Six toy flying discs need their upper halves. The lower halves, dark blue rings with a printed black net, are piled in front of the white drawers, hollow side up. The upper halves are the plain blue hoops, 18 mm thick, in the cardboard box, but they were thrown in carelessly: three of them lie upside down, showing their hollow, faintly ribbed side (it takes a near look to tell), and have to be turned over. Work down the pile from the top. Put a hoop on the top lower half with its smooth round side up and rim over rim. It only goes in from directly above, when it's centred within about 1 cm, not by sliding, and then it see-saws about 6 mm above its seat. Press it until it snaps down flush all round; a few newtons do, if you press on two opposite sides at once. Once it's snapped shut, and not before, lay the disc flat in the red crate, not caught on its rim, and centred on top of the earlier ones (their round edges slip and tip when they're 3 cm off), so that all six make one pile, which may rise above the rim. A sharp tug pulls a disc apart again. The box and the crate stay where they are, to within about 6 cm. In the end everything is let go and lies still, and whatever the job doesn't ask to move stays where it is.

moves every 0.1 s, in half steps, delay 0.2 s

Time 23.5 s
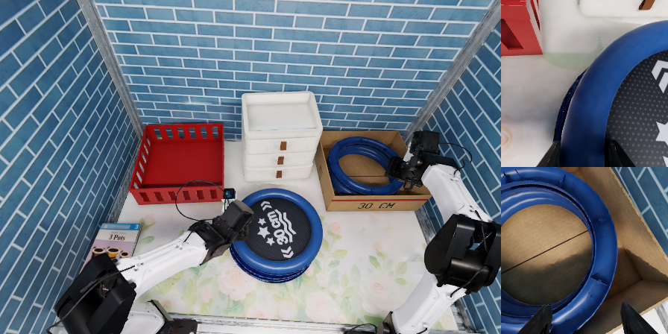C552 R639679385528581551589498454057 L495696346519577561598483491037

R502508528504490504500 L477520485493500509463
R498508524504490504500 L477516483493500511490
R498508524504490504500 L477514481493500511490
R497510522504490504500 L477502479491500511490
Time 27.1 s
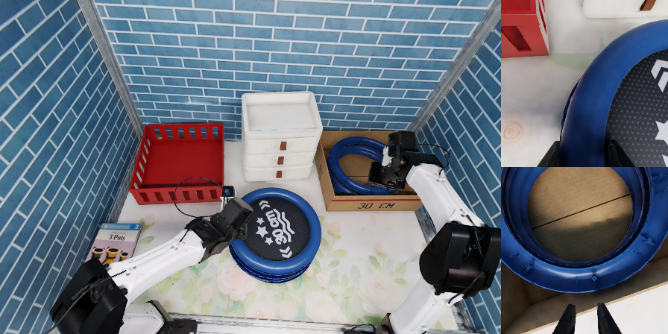C552 R612680375514590541595499469017 L494692345517578560599486491036

R367500364456494507500 L498520496496500502520
R367500364456492507500 L489528491492500507500
R367502370456488507500 L485526485489500511500
R366500381457486511500 L483524481487500511500
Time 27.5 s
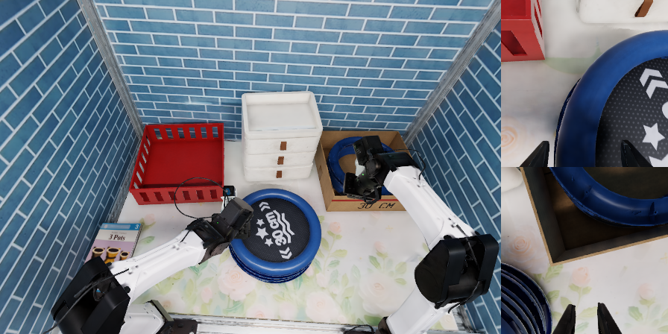C552 R585680357507597522598498479017 L495692346519576563598483491057

R385510401463488510500 L480512475485500513500
R402528418464490508500 L480500471483500513500
R440538436470494502500 L482488467475502514460
R463536454478496499500 L480482463469504514460
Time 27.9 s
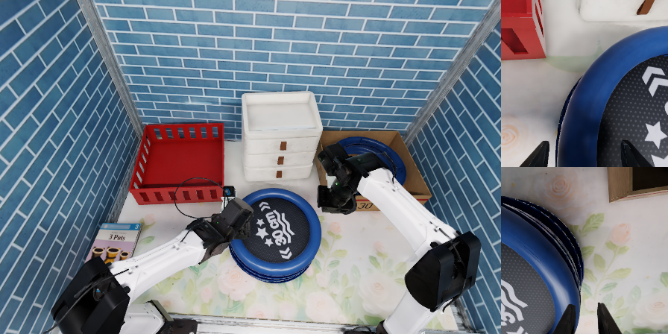C552 R564680345500600508600501490017 L494692345517578561598485491057

R486524467486500499500 L479490457451506519477
R498518472490500499500 L477504447435508522500
R502516474492500497500 L473520448420508527500
R502512476492500497500 L470534442410508532500
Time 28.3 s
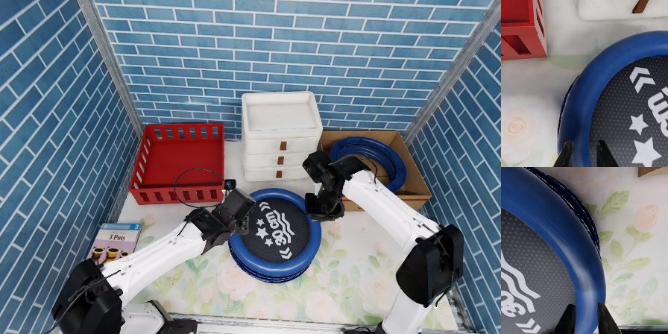C552 R559684342499600502600501492017 L496683345517584552599486491016

R501510480494500498500 L472538444410510530500
R501510480 L474532446416510528500
R499518482 L477534451429508523500
R499520486498500500500 L481534459443508518500
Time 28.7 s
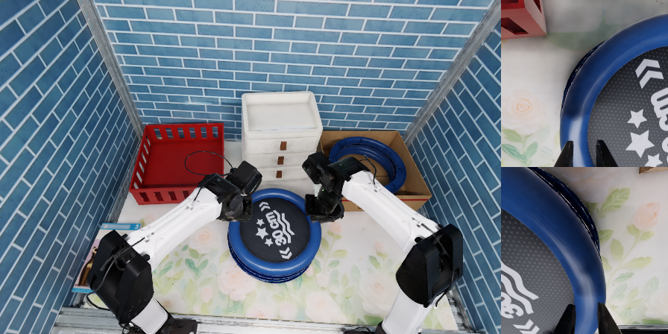C552 R559685342499600501600501492017 L496684347510596527599492494016

R497530492 L486544463459506513500
R496538494 L486550469471504510500
R494548498 L488562471478502507500
R494558498502500502500 L486576473480502505500
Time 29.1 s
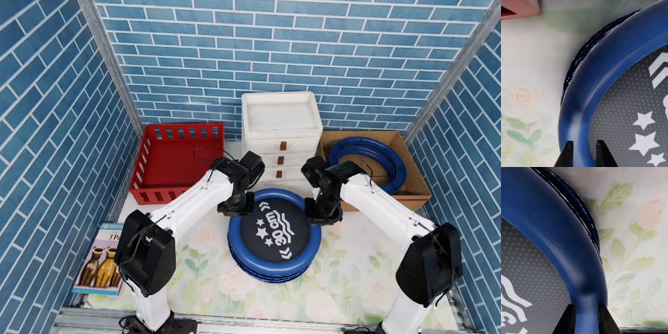C552 R559690341500600500600500492017 L497688348506599509600495493016

R497568490498500500500 L484588469480502507500
R501588484492500497500 L484600465477502510500
R505584478486500493500 L477600459471502514500
R508578469479500491500 L475588454469502516500
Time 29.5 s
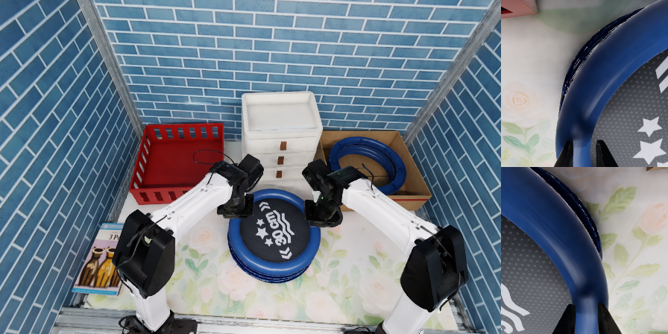C552 R559691341498600506600503492017 L496691348507599512600494493016

R508544465475500492500 L473566454469502518500
R509516459473500490500 L471542454469502518500
R509486461473500490500 L476516466483500517539
R506454466477500491500 L480490477499498514539
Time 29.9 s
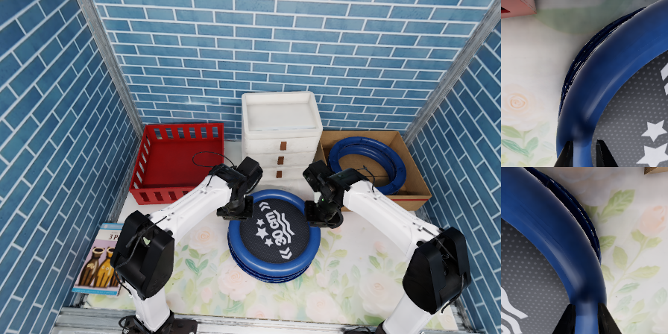C552 R560691341499600505600502491017 L496691348507599513600494492016

R504442474486498495500 L483474487523496511521
R501436482494498498500 L488460499546494505500
R503464480494500498500 L488458495560494500500
R503480482494500498500 L488464499568494500500
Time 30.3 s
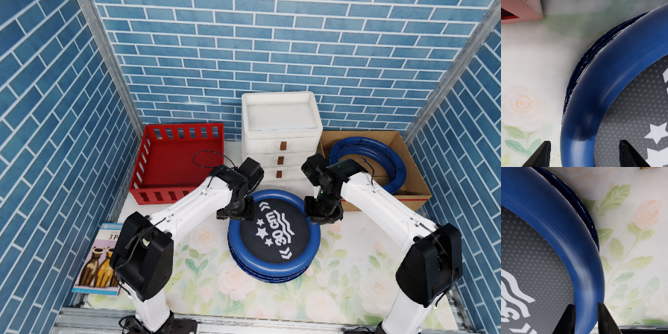C552 R559685341500600501600500491017 L496690348505598519600497492054

R503492482494500498500 L486480499560492502500
R501494484 L486492499552494503500
R501494486 L486502497534494504500
R501494486 L483508491520496507500
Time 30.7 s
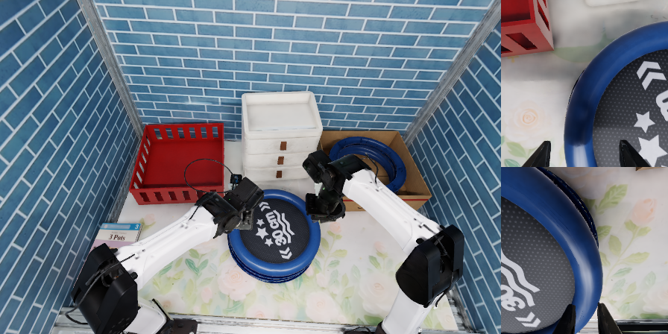C552 R559682341500600500600500491017 L495684345508585553599497490054

R501494486 L486508493508496505500
R501494486 L485510491502496506500
R501494488 L485514491499496508500
R501494492 L485516489497498508500
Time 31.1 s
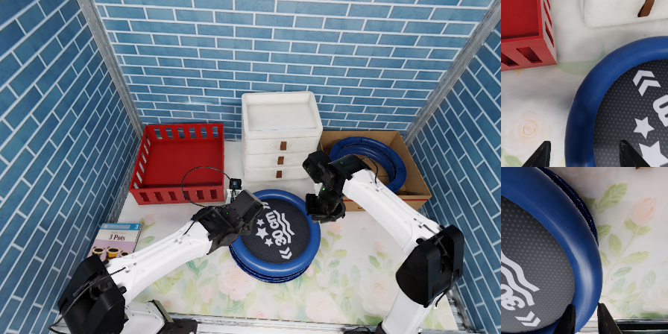C552 R559682340500600499600500491017 L495683345508579561600497490054

R500494496 L485516487495498508500
R500494498 L483518487495498508500
R500496500 L485516487495498508500
L487514487494500506500
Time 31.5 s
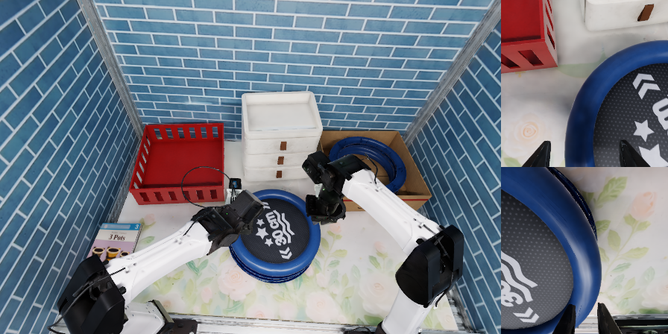C552 R559682339501600498600499491017 L495683346508578562600497491054

L491508491496500504500
L494504494
hold
hold
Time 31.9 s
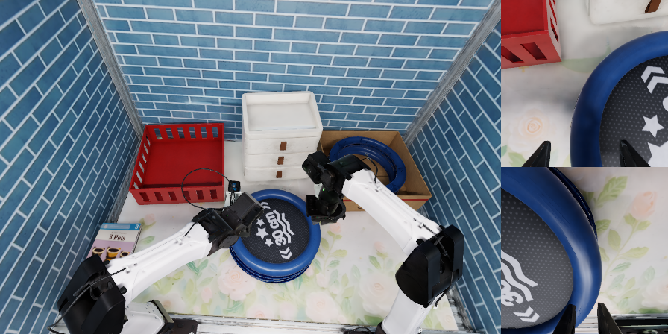C552 R559682339501600498600499491017 L494685344505579561600500492054

hold
hold
hold
hold
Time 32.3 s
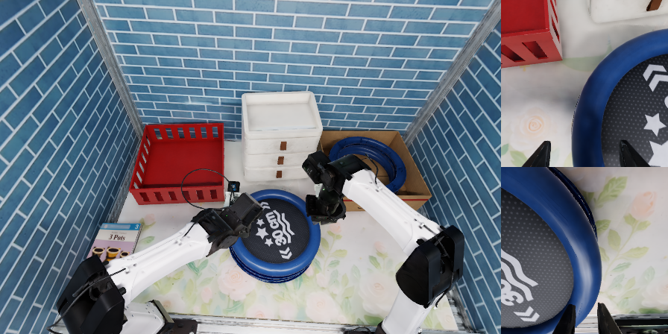C552 R559682339501600498600499491017 L493685344505580560600500492054

hold
hold
R513498515506500498540 L504502502500500496500
R528496530514500497540 L508504503501500492500
R560490554526504494523 L510512505501502488500
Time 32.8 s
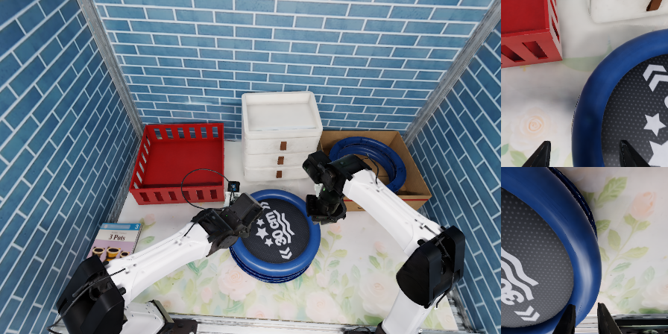C552 R559682339500600499600499491026 L493685344505580560600501492054

R589484576536508492500 L514518507503502482500
R622484594543512487500 L519524509501502478500
R639486607547514485500 L519528511500502474500
R650492612545514483500 L517528511502502474500
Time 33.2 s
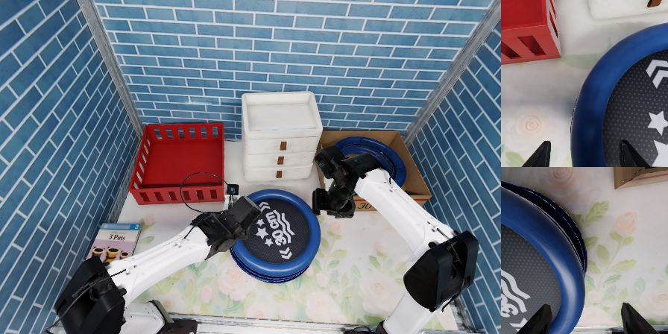C552 R571678347501599512599501485057 L493689343507580560600498491054

R650494616545512483500 L515530509502502476500
R650498616543510483500 L517524509503502480500
R648500615541510483500 L517520511503502484500
R650502616541510483500 L515518509501502488500
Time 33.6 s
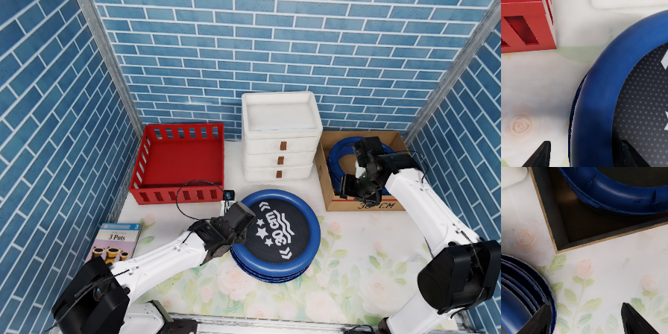C552 R595677362509595532596500473057 L492696343512579560599491492054

R650510618537510484500 L510524503497502492500
R646522615531510486500 L506524500494502496460
R640520613529508488500 L502526496492504499460
R617514601527506490500 L499526492490504503463
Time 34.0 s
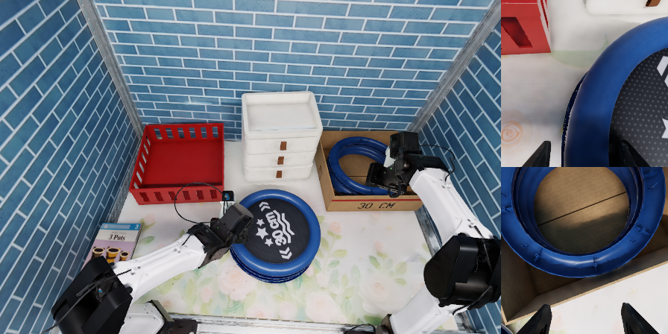C552 R620677375518587545593500463057 L494696344516576563599486492036

R598510588523502490500 L497524492490502503464
R566512566516500493500 L497522492490502503464
R543514551510498495500 L497520492490502503490
R522514537506496498500 L495516490488502503490
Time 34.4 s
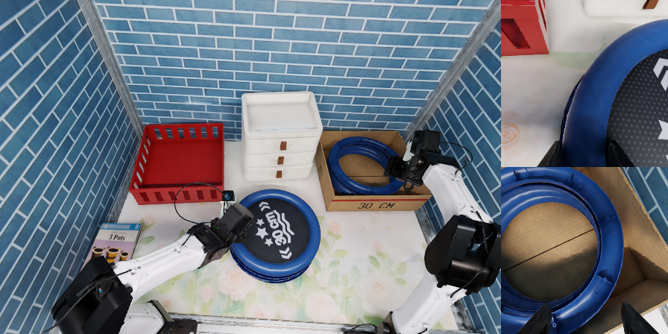C552 R637679385524582552590500457057 L494696345516576563599486492036

R514514527 L493512488488502505490
R510514523 L493502488488502505490
R509514521 L493490486486502505490
R511514521 L493476488488504505490
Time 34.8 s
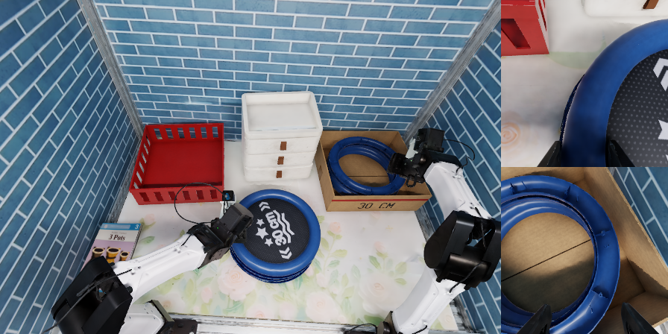C552 R638679387524581553591501458057 L494696344516576563599486492036

R511514521 L497466492490504503490
R509514517 L502464498494504498490
R507508510 L510462505500504496490
R502500506 L514468507502504494490
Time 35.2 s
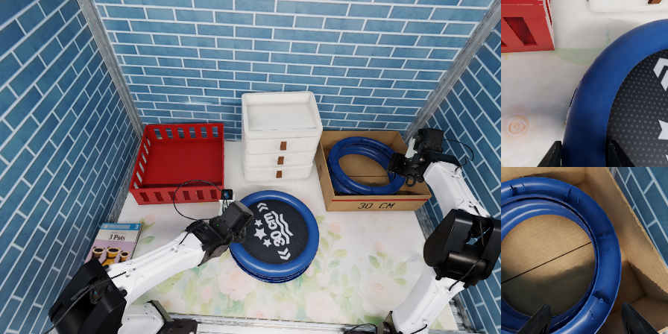C552 R639681389524581554591500459057 L492693343513580559599489493036

R502496502 L517472509503504492490
L517474511503504492490
L517474511503504492490
L517474511503504492490
